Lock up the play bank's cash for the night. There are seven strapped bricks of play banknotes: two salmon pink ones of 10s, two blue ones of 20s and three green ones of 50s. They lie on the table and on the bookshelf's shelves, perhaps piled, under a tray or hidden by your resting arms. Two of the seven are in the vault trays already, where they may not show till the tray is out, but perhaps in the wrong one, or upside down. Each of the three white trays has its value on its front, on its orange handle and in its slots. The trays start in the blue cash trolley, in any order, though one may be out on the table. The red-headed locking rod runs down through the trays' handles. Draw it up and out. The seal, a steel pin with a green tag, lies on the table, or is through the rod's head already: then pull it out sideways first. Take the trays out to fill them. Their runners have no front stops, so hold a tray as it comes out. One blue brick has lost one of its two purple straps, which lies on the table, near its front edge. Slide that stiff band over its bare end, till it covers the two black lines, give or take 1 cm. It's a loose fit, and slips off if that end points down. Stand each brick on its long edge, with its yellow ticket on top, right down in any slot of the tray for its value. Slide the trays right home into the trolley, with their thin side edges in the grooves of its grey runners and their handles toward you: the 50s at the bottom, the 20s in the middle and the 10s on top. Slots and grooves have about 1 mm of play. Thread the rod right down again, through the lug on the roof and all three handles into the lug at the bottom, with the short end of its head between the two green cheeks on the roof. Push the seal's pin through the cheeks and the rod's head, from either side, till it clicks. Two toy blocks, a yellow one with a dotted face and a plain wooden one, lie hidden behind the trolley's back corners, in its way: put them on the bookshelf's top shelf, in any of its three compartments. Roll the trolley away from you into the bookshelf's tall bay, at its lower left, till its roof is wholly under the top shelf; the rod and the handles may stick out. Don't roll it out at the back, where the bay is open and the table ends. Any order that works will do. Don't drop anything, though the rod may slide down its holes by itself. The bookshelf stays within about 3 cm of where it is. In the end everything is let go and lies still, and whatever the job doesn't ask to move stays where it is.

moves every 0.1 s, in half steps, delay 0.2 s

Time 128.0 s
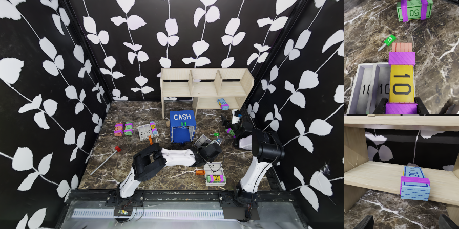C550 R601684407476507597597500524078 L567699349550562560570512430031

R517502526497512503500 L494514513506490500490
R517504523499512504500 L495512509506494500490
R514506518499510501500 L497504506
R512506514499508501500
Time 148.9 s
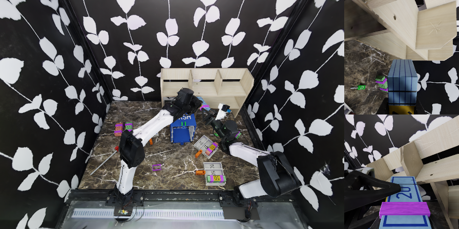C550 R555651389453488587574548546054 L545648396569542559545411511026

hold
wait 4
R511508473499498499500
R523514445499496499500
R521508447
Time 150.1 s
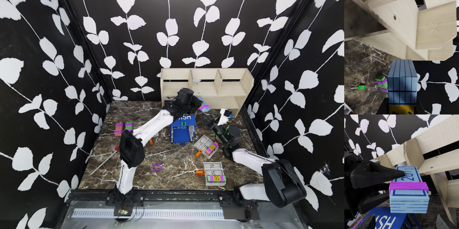C550 R557654381450490586573547549074 L545648396569542559545411511026

R461544451495476466481
R462542458496480469490
R455546451497474468500
R449550449497472465500
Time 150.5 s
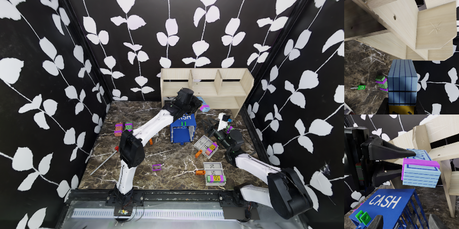C550 R554658374442498581574540554056 L545648396569542559545411511026

R461542457497478470500
R458542454497476468500
R455546451498472466500
R463538461499478472500
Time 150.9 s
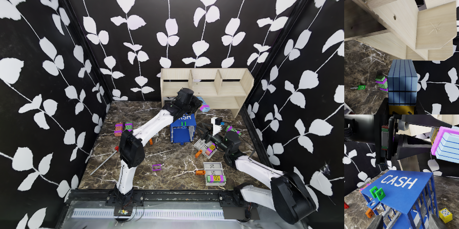C550 R546663368433507574572532562056 L545648396569542559545411511026

R460538458497476470500
R455538457500472467500
R442540451501466463500
R438536452502464462500
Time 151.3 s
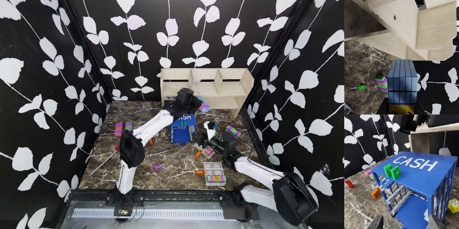C550 R539671362426520564567523570056 L545648396569542559545411511026

R438540455502464462500
R440550456498464460500
R443556456497464459500
R443556456497464459500
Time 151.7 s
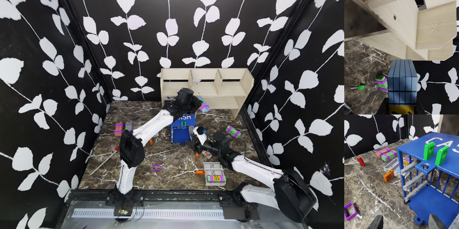C550 R527677354421534550557513581056 L545648396569542559545411511026

R443554456499464459500
R447554457499464459500
R448556459498464458500
R450554460498466458500
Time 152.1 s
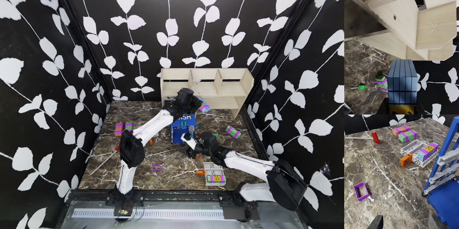C550 R517685348420549535543506590056 L545648396569542559545411511026

R451556459498466458500
R454558456496466456500
R458558457496466456500
R460558455495464455500
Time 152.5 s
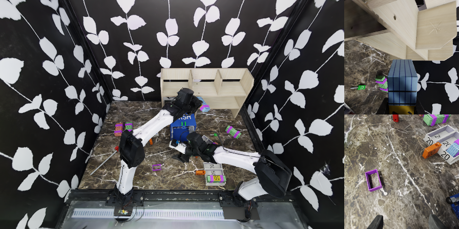C550 R504694340427567517524501597056 L545648396569542559545411511026

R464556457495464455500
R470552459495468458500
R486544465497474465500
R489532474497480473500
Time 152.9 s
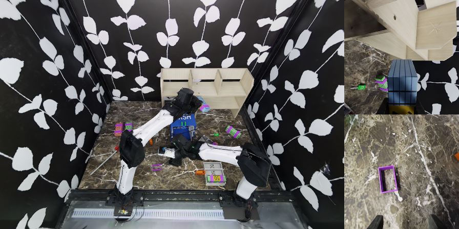C550 R493703334440580503505500600056 L545648396569542559545411511026

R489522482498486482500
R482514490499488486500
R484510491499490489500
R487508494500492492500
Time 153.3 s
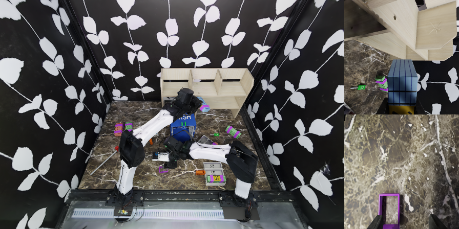C550 R489708330448586497496501600056 L545648396569542559545411511026

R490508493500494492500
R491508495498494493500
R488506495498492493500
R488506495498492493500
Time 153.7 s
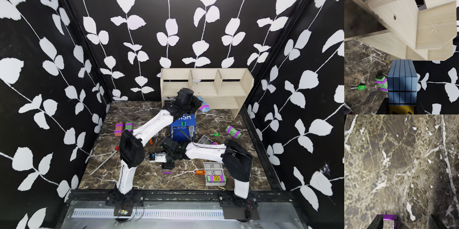C550 R485709329451587496493501600056 L545648396569542559545411511026

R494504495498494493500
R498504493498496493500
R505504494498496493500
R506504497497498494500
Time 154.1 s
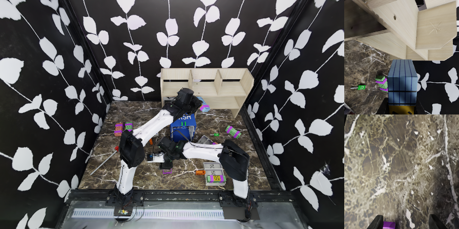C550 R483709329452587495491501600056 L545648396569542559545411511026

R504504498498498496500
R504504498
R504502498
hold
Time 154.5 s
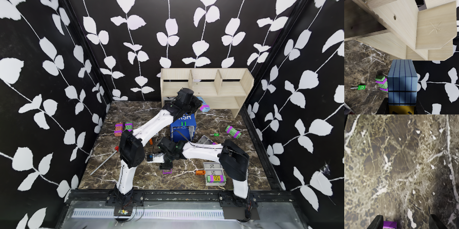C550 R483709329453588494490501600056 L545648396569542559545411511026

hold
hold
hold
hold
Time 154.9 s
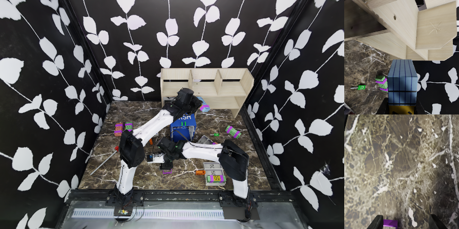C550 R483710328454588494490502599056 L545648396569542559545411511026

R520498496501504501500
R541496494502506504500
R557496487502508504500
R556482486503508506500
R538468497505508510500
R528470501505508510500
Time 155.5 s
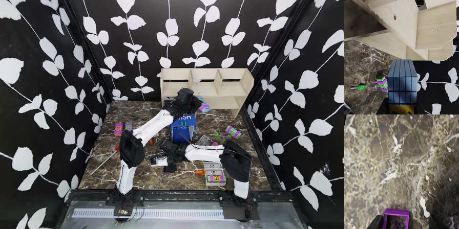C550 R490713325457590492490504599056 L545648396569542559545411511026

R526480502503508506500
R525486499502508504500
R523488499502506504500
R524486500502506504500
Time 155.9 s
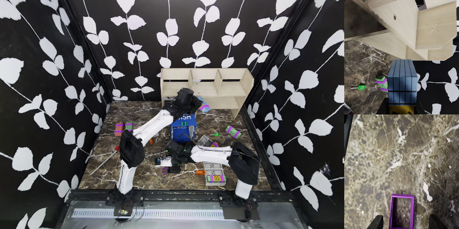C550 R494711324455589494491503600056 L545648396569542559545411511026

R523484502503506506500
R521482500503506506500
R516482501503506506500
R511484502503506506500
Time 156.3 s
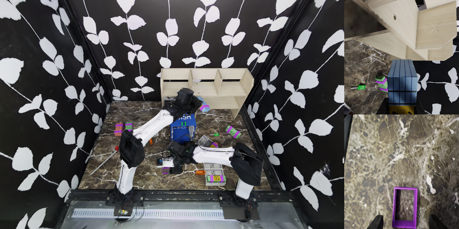C550 R497712323456589494492503600056 L545648396569542559545411511026

R507486504503506506500
R507488504502506504500
R507486504502506504500
R507486504502506504500
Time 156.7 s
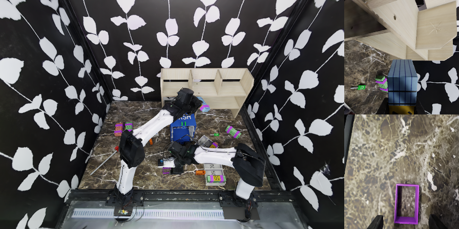C550 R498711323456589494492503600056 L545648396569542559545411511026

R504486504502504504500
R502492504
hold
hold
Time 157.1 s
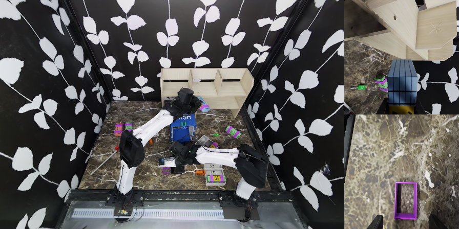C550 R499710323454589495494502600056 L545648396569542559545411511026

hold
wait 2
R489512503503502503500
R478520507504504504500
R475522507504506504500
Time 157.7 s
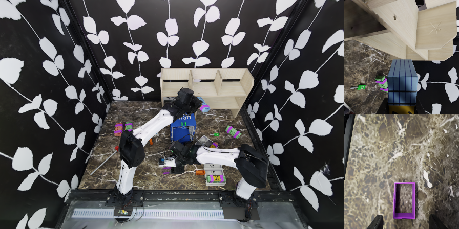C550 R499710324453588496494502600056 L545648396569542559545411511026

R476530505
R483538498
R487542491
R490542491497498494500
